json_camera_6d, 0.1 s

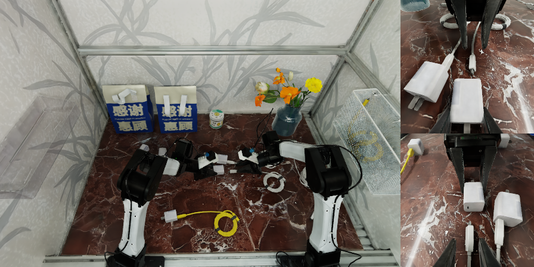R 172 154 956, -86 37 35, -8 -78 63, 28. L 61 165 969, 87 22 44, 12 77 -63, 35. Camera 875, 1 -63 -77
{"right": {"position": [0.172, 0.154, 0.956], "rotation": [-0.501, -0.511, -0.698, -0.082, -0.775, 0.626], "gripper": 0.028}, "left": {"position": [0.061, 0.165, 0.969], "rotation": [0.478, -0.596, -0.645, 0.117, 0.771, -0.626], "gripper": 0.035}}

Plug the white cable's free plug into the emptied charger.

{"right": {"position": [0.167, 0.168, 0.978], "rotation": [-0.507, -0.519, -0.688, -0.081, -0.766, 0.638], "gripper": 0.028}, "left": {"position": [0.058, 0.165, 0.973], "rotation": [0.477, -0.596, -0.646, 0.088, 0.764, -0.640], "gripper": 0.000}}
